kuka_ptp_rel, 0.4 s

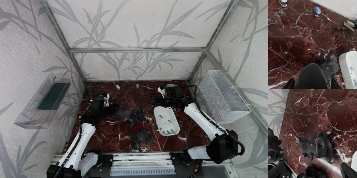R joints 18 84 70 -37 -33 24, 330 -94 223, 34 69 -64, 25 -72 -65, 85. L joints -10 62 50 -29 18 -25, 308 191 208, 64 -43 -63, -9 -86 50, 54. Camera -82 64 912, 62 -2 -79, -2 -100 0

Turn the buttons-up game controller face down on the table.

R: PTP_REL {A1 3.21, A2 3.68, A3 8.33, A4 -11.82, A5 -8.51, A6 7.50}
R: GRIP(81.5)
L: PTP_REL {A1 -1.03, A2 -9.89, A3 -8.51, A4 12.95, A5 5.50, A6 -0.78}
L: GRIP(12.5)
